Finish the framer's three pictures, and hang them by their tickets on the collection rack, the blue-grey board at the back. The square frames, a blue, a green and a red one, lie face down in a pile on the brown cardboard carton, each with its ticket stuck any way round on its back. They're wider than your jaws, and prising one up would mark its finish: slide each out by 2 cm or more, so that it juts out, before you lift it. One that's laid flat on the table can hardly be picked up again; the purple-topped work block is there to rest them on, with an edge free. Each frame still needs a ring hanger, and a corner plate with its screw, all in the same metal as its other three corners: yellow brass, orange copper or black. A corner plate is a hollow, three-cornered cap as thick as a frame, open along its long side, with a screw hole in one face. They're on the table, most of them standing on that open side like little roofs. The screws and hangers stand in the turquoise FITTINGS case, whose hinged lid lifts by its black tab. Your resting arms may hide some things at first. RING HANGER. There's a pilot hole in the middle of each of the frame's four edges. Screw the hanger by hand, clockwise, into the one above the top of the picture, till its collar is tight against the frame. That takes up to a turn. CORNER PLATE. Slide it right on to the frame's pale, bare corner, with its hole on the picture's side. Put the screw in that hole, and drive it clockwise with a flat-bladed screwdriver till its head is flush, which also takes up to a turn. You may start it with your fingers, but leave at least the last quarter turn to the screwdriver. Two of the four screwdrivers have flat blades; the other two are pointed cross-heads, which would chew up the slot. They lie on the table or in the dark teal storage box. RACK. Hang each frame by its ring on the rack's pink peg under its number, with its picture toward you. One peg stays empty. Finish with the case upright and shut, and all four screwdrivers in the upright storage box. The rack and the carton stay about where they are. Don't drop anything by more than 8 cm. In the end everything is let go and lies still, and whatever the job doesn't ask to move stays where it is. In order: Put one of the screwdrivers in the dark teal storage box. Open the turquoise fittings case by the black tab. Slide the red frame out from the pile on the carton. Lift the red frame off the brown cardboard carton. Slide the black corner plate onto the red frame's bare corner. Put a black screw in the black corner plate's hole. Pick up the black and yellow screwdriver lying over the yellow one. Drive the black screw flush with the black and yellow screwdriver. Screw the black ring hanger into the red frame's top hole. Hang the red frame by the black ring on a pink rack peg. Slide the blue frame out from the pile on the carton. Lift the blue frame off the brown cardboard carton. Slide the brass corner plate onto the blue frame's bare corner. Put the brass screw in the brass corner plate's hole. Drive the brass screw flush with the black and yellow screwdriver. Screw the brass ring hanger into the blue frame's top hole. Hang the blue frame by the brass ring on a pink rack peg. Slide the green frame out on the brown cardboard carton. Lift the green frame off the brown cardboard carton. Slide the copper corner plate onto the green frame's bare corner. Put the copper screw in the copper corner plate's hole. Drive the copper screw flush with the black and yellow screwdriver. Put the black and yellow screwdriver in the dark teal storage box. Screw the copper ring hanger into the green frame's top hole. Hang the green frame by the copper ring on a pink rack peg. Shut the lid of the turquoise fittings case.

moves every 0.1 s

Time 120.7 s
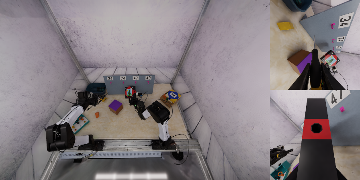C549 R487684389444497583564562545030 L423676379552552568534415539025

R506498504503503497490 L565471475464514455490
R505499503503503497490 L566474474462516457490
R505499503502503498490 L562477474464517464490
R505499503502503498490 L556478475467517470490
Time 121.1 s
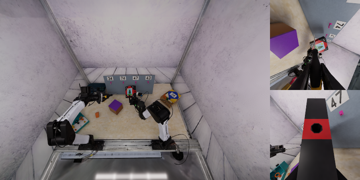C549 R488683390446496584566559546030 L441666375578542546511418557025

R504499503502503498490 L544484479473514479490
R504500502501502499490 L534490482478511485490
R503500502 L521498487483507490490
R503501501 L512503490486505493490
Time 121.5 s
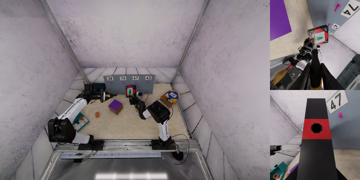C549 R489682390446495584567558546030 L450661372587537533507424565025

R502502501 L507505493488503495490
R501502501 L506506494490503496490
R501502500 L505505495490502497490
R501502500 L505505495491502497490
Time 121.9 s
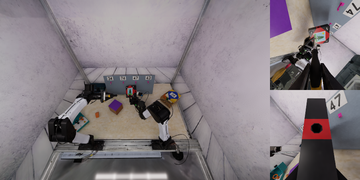C549 R489682390447495584567558546030 L451661371588536531506427568025

R501502500 L505505496492502498490
L504503496495502499490
L502501497497501499490
hold
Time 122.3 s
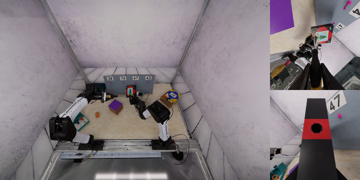C549 R490682391447495585568558546030 L452662370589537528506431572025

hold
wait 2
L503503503502501501490
L505505505503502502490
L506507507504503502490
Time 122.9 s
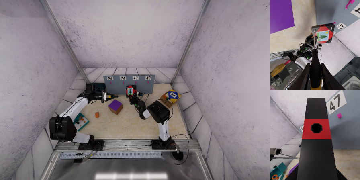C549 R490682391447495585568558546030 L453663370589537526507432573025

L505506508505503503490
L504505509506502503490
L505503509506502503490
L505504509506502503490
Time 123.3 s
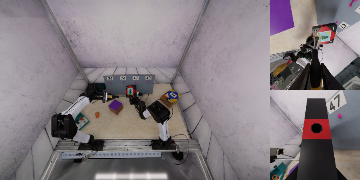C549 R490682391447495585568558546030 L455664371590537523510432572025

L505505510506502503490
L502504509506501503490
L500502507505500503490
L499501506505499502490
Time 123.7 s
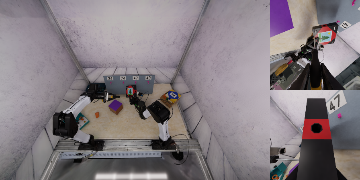C549 R490682391447495585568558546030 L456665372590538522511431571025

L499501506505499502490
L499501506504499502490
L499502505504499502490
L499502504503499502490
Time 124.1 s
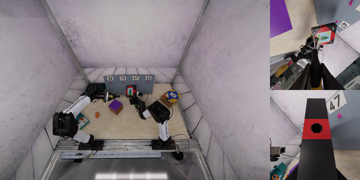C549 R490682390447495585568558546030 L455665373590538524511429570025

L499502503502500502490
L500502502
hold
hold
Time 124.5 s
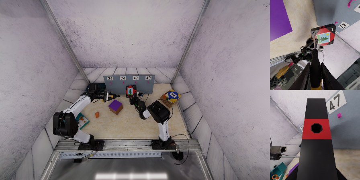C549 R490683390447495585568558546030 L455666374589538524512428568025

hold
hold
hold
hold
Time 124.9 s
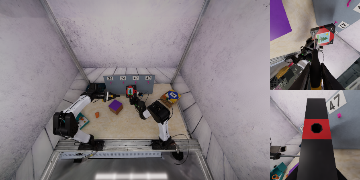C549 R490683390447495585568558546030 L455665374589539524513428568025

hold
L501502500
L502502502
L503503503
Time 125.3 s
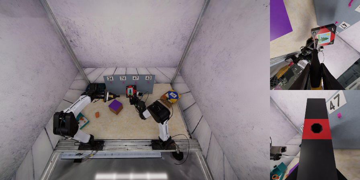C549 R490683390447495585568558546030 L456666374589539523513429569025

L503503504499501500490
L502501504
L501500503
hold
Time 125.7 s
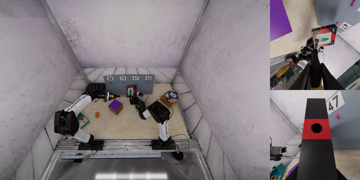C549 R490683391448495586568558544030 L456667374589539522513430570025

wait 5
L501499503503502502490
L503498506506505504490
L504497509514511509490
L505497509521517513490
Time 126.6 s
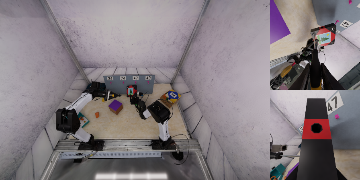C549 R491683391449495586569558544030 L457666377589542519521426564025

R498500499 L503499504518514511490
R496500498 L500500501514509508490
R494500497 L499500499493491494490
R494500497 L499499500473474481490
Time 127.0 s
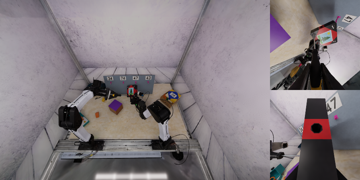C549 R492683392449496586569558543030 L458668377588544518526424560025

R496500498 L499497500474476482490
R497494498 L499490502482483487490
R500491500503501502490 L501487505507505502490
R500492500503500502490 L501489503530523516490
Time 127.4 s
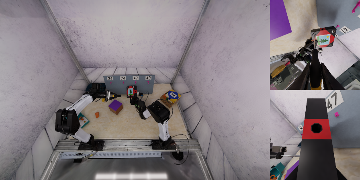C549 R491684391449497586569558543030 L458667377589540522513432572025

R500493500 L501491502530523516490
R498498500 L500497500523517511490
R495503498 L498502497498495496490
R496504499 L499502499475477483490
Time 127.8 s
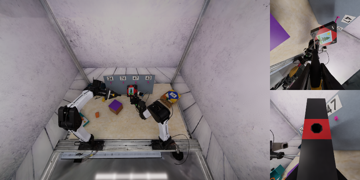C549 R491683391450495586569558544030 L458667377588543518525424560025

R496503499 L499500500475477483490
R498497499 L500493502482483487490
R501493500 L502490505499498498490
R501493500 L502491503514509506490
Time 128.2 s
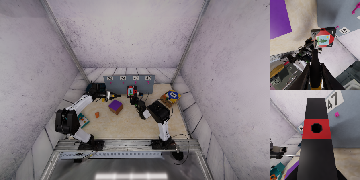C549 R491684391448497586569558544030 L457668377589539523509434575025

R500493500 L502491503515510507490
R500497501 L501495502512508505490
R499500500 L501498501508505503490
L501499502506503502490
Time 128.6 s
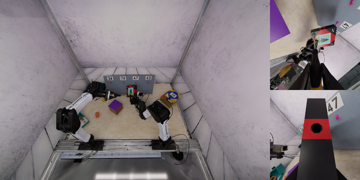C549 R491683391449494586568558545030 L457666377589541520517429568025

L501498502504502501490
L501498502503501500490
L501498502
L501498502
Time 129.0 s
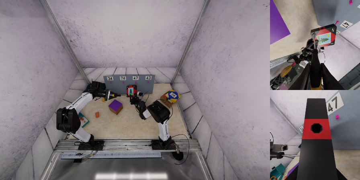C549 R491683391449494586568558545030 L457666377589541520519428567025

L501498502
L501498502
L501498502
L501498502
L501498502
L500497499
L498497496502499500490
L497496495
L496496492
L495495490
L494494488502498500490
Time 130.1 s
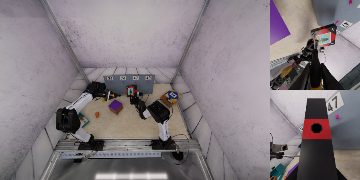C549 R491683391449495586569558545030 L457667376589541521519427566025

L494494489
L495494490
R502500501 L496494492
R503500501 L497494492
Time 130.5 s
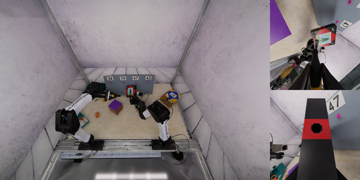C549 R490683391448495585568558545030 L457667376588542522519426565025

R503500501 L497494492
R503500501 L498494493
R504501502 L499495495
R505503503498503499490 L500497496
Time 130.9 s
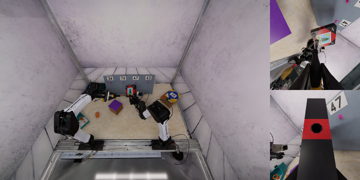C549 R489681390447493584567558547030 L457665374588542523518425564025

R504505503498503499490 L500499497
R505506503498503499490 L500500497
R505506503498503499490 L500500498
R505506503498503499490 L500500498
R505506503498503499490 L500500498
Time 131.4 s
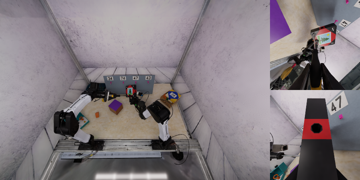C549 R489681390447493584567558547030 L456665374588541523518426564025

R504505503498502498490 L500500498
R503505502
R502504502
R503498501 L499502500
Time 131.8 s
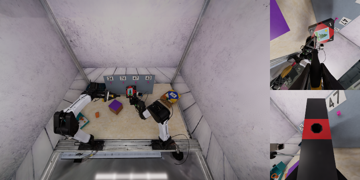C549 R489684391447498585569558544030 L457664373589539521517425564025

R503494501503501501490 L498504502
R503493501503501502490 L498504502
R502493500503501502490 L498504502
R501493500503501502490 L498507502
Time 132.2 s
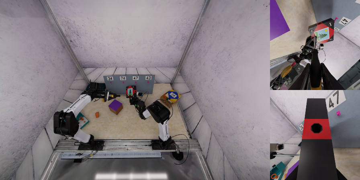C549 R490684391447497585569558544030 L457664373589539522517425564025

R501494500 L497510502498498502490
R501496500 L497510502498499502490
L496512503497498502490
L496514503496498502490
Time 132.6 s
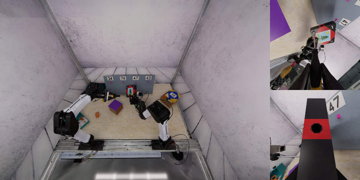C549 R490682391448494585568558545030 L456665374589540522517426565025

L497514503496499502490
R500502500 L498514502496499501490
R500503500 L499513502496499501490
R500503500 L499513502496499501490
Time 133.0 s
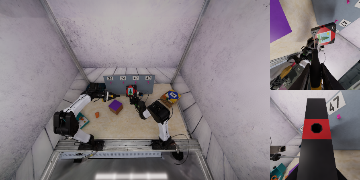C549 R490682391448494585568558545030 L456665374589540522517426565025

R500503500 L499512502497500501490
R500503500 L499511502497500501490
R500503500 L500511502497500501490
R500503500 L500509501
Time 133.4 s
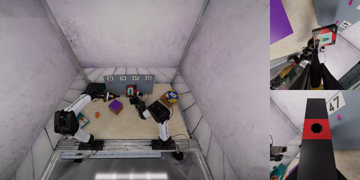C549 R490682391448494585568558545030 L455667374589541522517428567025

R500502500 L500505500
R500502500
R499502500
R499502500
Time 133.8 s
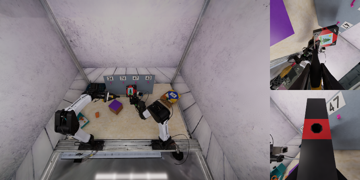C549 R490682391448494585568558545030 L455668374589541522517428567025

R500502500
R500502500
R500502500 L501497500501500500490
R499502500 L501494499
R500502500 L502491499503500500490
L503489498504500500490
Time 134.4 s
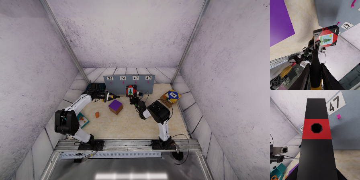C549 R490682391448494585568558545030 L455668374588542522517428568025

R500502500 L502488499504500500490
R500502500 L501488499504500499490
R500502500 L502488499504500499490
R500502500 L502488499504500499490
R499502499 L501488499504500499490
R500502500 L501488499504500499490
L502489499503500499490
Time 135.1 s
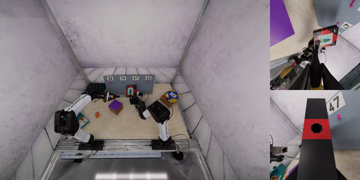C549 R490682391448494585568558545030 L455667374588542522517427567025

L501490499
L501494500
L501497500
L501498501
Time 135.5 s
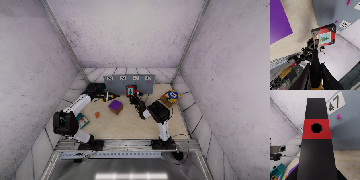C549 R490682391448495585568558545030 L455666374588541523517426566025

hold
hold
hold
L502499501
L503500502500501500490
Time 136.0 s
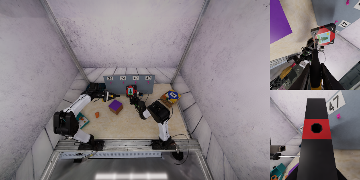C549 R490682391448495585568558545030 L456665374588541523517426565025

L503502502
L503503503
L503505503499501500490
L504506504
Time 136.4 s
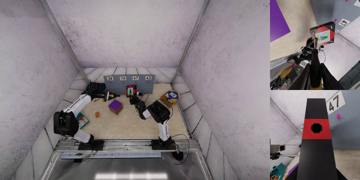C549 R490682391448495585568558545030 L457664374589540523517425564025

L503506504
L502507504
L500509504
L500509504
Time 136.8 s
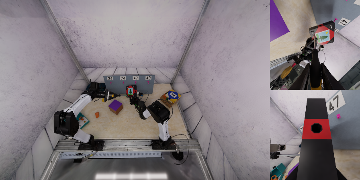C549 R490682391448495585568558545030 L457665374589540522517425564025

L500508503
L500504501
hold
R500497500
R499497500
R500497500
R500498500
R500498500
R500498500
R500498500 L497500498
R500498500 L495500496
R500498500 L494499495
R500498500 L495499494
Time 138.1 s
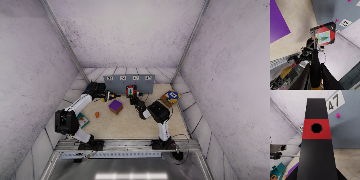C549 R490683391448496585568558545030 L457666375589540522518426565025

R500498500 L496499494
R500498500 L496499494
R500498500 L497498495
R500498500 L497498495
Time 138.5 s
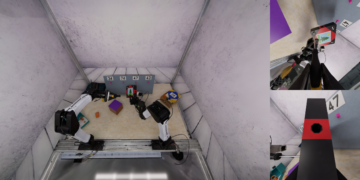C549 R490683391448495585568558545030 L457666375589541522518427566025

L497498495
L498498495
L499497495
L500497496
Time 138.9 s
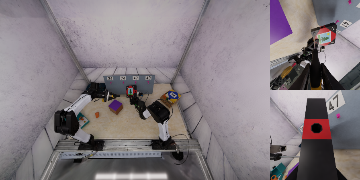C549 R490683391448495585568558545030 L456666374589541522518426565025

L500498496
L500500498
hold
hold
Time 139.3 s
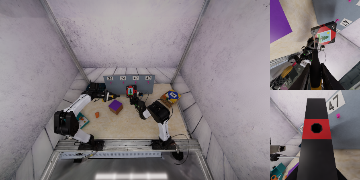C549 R490683391448495585568558545030 L456666373589541521518426565025

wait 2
L500502502500499500490
L499502504
L499502504
L499500504
L500500504
L500500504
L500500504
L500500504
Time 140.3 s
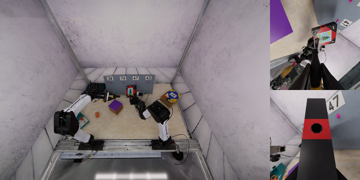C549 R490683391448495585568558545030 L456666373589541522518426565025

L500500504
L500501503
L500501502
L500501502
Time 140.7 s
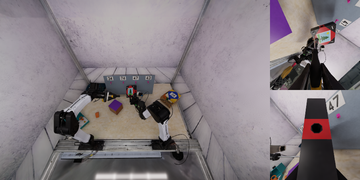C549 R490683391448495585568558545030 L456666374589540522518426564025

L500502501
L500502501
L500502501
hold
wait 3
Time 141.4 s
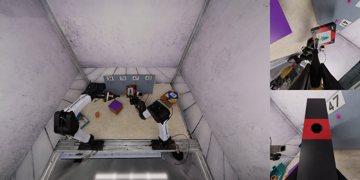C549 R490683391448495585568558545030 L456666374589540522517426565025

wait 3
L501501501499500501490
L502502503
L503503504
L504502504499501501490
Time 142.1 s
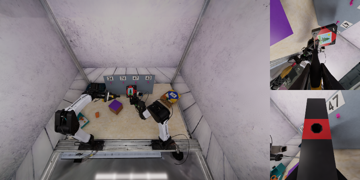C549 R490683391448495586569558545030 L456667375589541522517427566025

L503499503
L502499503
L501499501
hold
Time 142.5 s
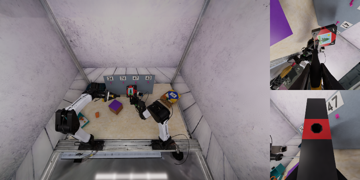C549 R491683391449495586569558544030 L456667375589541521517427567025

hold
hold
hold
hold
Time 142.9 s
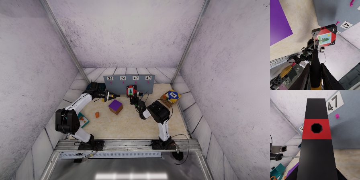C549 R491683391449495586569558544030 L456667375589541521518428567025

hold
hold
hold
L500496497502500500490
